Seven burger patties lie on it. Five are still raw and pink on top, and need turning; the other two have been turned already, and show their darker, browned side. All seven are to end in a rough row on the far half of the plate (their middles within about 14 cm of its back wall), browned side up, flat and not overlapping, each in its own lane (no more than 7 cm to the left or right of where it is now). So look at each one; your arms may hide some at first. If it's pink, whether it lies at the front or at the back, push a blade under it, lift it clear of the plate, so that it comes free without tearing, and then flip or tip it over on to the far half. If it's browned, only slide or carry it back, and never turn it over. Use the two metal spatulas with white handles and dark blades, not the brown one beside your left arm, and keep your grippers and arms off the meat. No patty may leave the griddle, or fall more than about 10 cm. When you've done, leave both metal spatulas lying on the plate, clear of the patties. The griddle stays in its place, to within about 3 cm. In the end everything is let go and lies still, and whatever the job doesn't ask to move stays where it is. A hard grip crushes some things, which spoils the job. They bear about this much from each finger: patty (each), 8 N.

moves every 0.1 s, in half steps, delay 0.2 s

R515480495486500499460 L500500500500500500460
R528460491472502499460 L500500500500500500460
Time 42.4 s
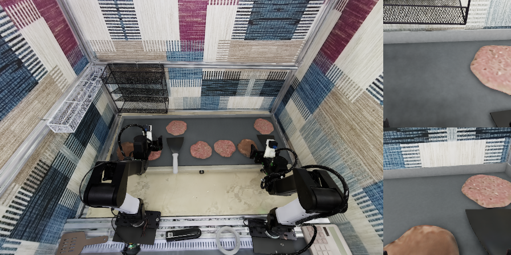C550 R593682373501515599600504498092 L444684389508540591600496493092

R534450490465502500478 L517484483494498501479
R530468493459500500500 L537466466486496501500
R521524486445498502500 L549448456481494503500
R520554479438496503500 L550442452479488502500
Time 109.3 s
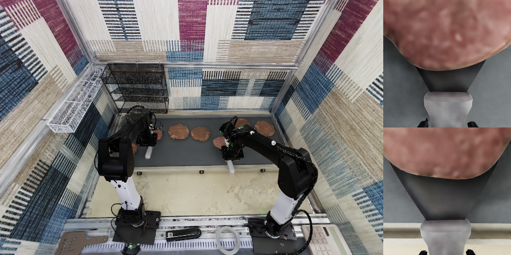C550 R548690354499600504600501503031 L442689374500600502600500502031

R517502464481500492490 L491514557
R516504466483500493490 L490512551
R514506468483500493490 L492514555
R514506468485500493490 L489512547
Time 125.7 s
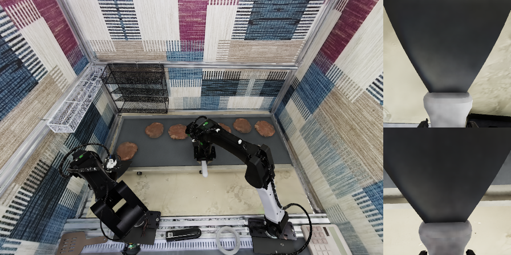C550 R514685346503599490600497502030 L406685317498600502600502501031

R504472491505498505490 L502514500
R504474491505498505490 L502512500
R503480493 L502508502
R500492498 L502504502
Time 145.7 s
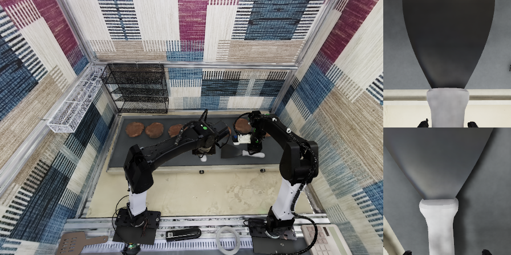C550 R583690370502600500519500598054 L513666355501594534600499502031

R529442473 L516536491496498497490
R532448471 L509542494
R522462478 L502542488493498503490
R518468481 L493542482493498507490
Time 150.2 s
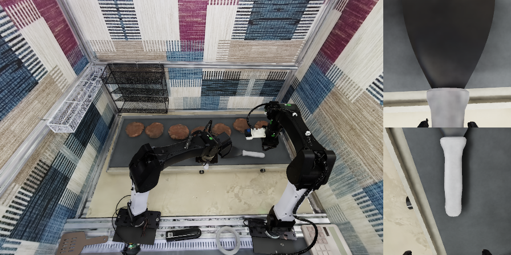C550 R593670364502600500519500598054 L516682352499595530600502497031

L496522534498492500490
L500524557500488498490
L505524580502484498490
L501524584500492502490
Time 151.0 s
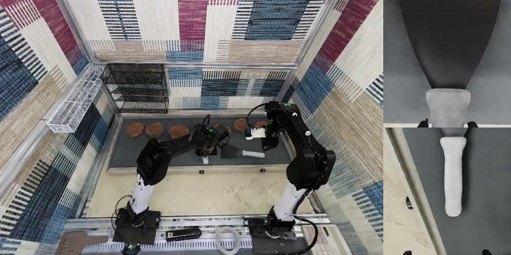C550 R593670364502600500519500598054 L516686364497596526600502502031

L478486583496500501490
L488490553
L499492526499498496490
L505496505499496496490
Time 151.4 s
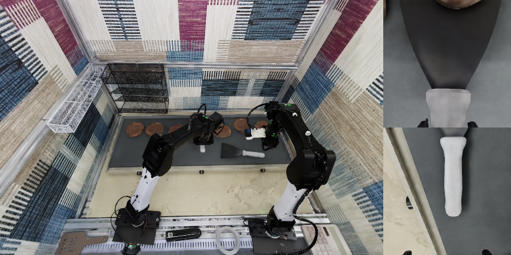C550 R593670364502600500519500598054 L513684379497597525600503502031

L509496475497496493490
L512494449497494493490
L507494420496496497490
L503482407
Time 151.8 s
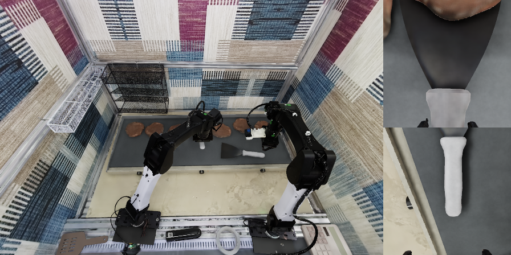C550 R593670364502600500519500598054 L513684381497597524600502504031

L500472423
L494468436504496499490
L489470451508494500490
L482472454510492502490
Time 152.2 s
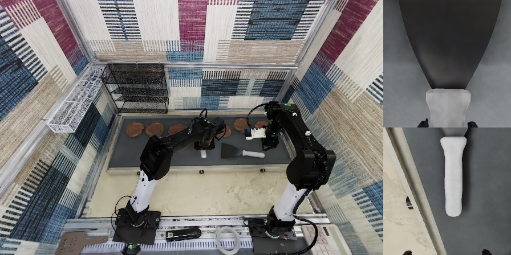C550 R593670364502600500519500598054 L514684369497597522600503503031

L482474468512494502490
L488472475510496500490
L489476482508498500490
L489478482508500500490
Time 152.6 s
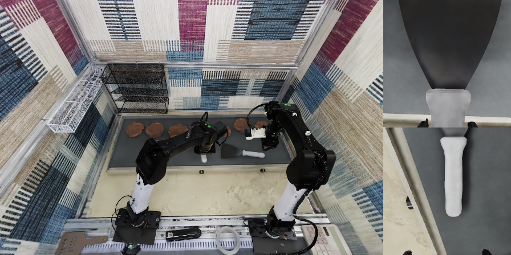C550 R593670364502600500519500598054 L514682362496597524600503504031

L490480480508500501490
L492478480508502500490
L493478480506502499490
L492478480506502499490
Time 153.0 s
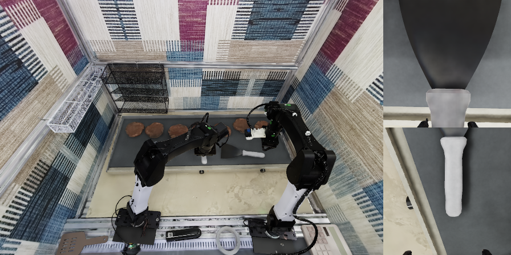C550 R593670364502600500519500598054 L514680360497597525600503503031

L490480486506500499490
L488484490
L485488493
L485490495
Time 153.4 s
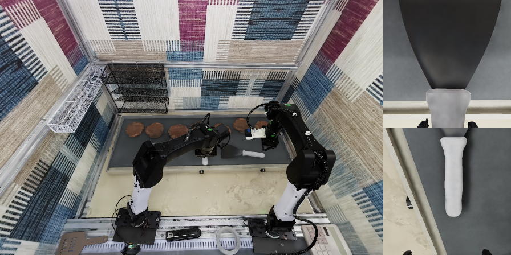C550 R593670364502600500519500598054 L515679358498597526600502501031

L485488495
L490486498
L494490499
hold
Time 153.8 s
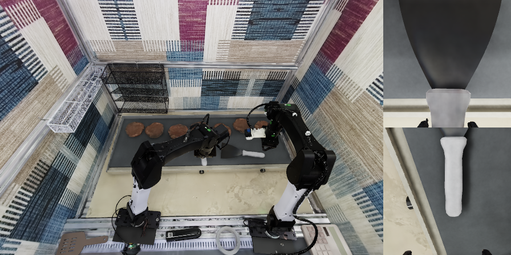C550 R593670364502600500519500598054 L514678357498596527600502501031

L498504500
L500504500
L502504500
hold
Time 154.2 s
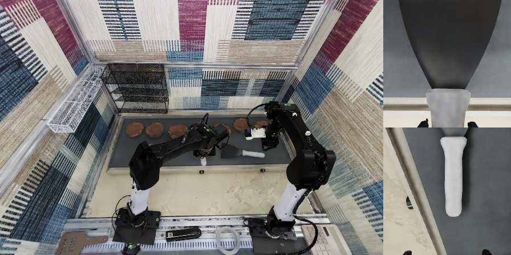C550 R593670364502600500519500598054 L513677357498596528600502502031

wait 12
L498504510504516499490
L496506520509532498490
L492504523513546496490
L493486527518552491490
L493470527519552485490
L496468524517550485490
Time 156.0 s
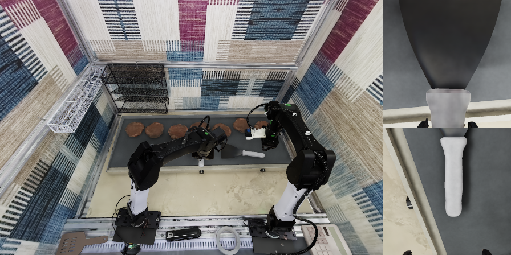C550 R593670364502600500519500598054 L512682357499596529599505488031

L494476519515550486490
L493484517515550486490
L491486517515554486490
L490482519515556485490
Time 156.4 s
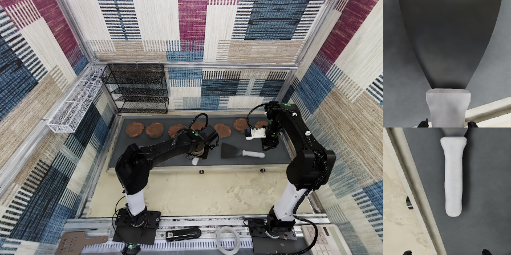C550 R593670364502600500519500598054 L508681360508594534594504467031

L488478520515558483490
L486478520518562481490
L481482515518564481490
L480482510518566479490
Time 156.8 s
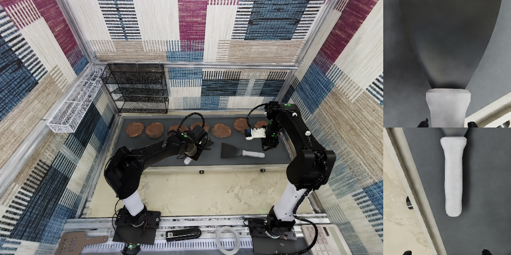C550 R593670364502600500519500598054 L501684361517593533585503447031

L480482507519568477490
L480482507519568477490
L483482505517570475490
L485484503517570475490
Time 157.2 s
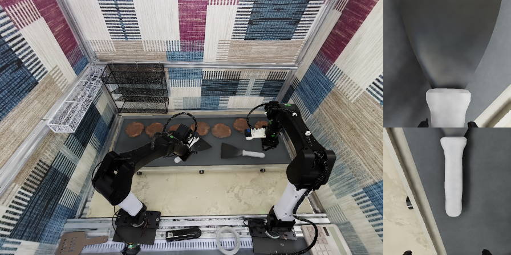C550 R593670364502600500519500598054 L492686362528591530569502428031

L480484498517570473490
L474484495517568473490
L471484491515568472490
L472484485513570472490
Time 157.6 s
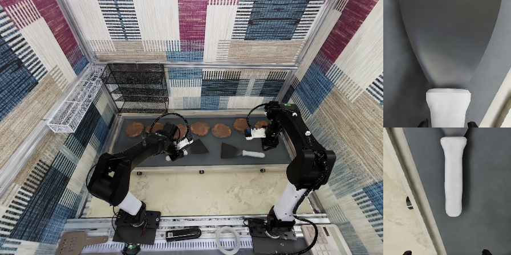C550 R593670364502600500519500598054 L484689363540589522549500413031

L471490501509552475490
L468496520504534478490
L480488529504520478490
L498476534512514480490
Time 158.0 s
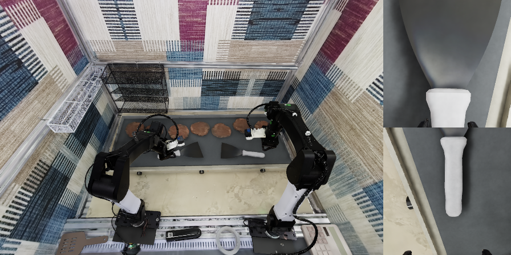C550 R593670364502600500519500598054 L474691363549586515529500404031

L514472531516512479490
L521484530516510479490
L522498535518508479490
L520510522512506482490
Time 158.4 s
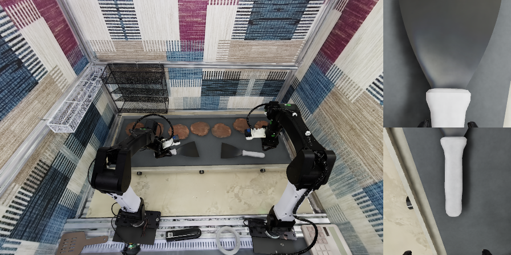C550 R593670364502600500519500598054 L470692367551585514525501403031

L519516506503506482490
L518516493497506483490
L516510493497506483490
L518506491497506483490
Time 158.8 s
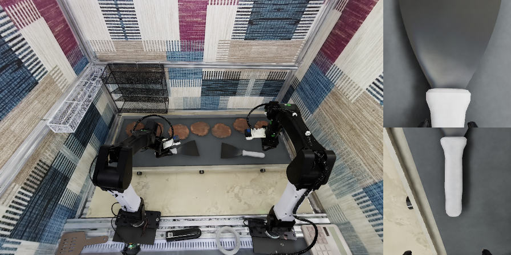C550 R593670364502600500519500598054 L470695370551584517525504403031

L518504491497506483490
L516506491497506483490
L516506489497506483490
L516508489497506483490
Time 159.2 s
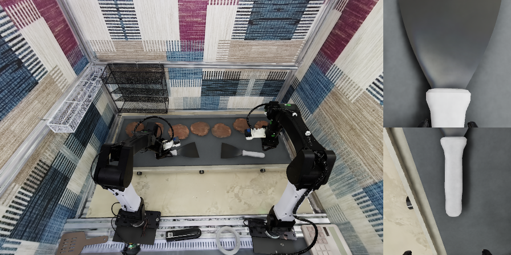C550 R593670364502600500519500598054 L470698369552584515525503403031

L517506487497506485490
L516506489496506487490
L514504488496506487490
L514504490496506487490
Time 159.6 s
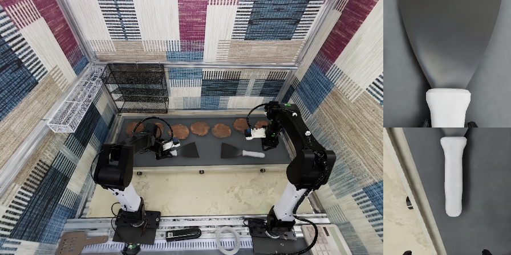C550 R593670364502600500519500598054 L470698369553583516525502403031

L514504490496506489490
L514502488496506489490
L514500490496504489490
L512498490498504491490
L512498490498504491490
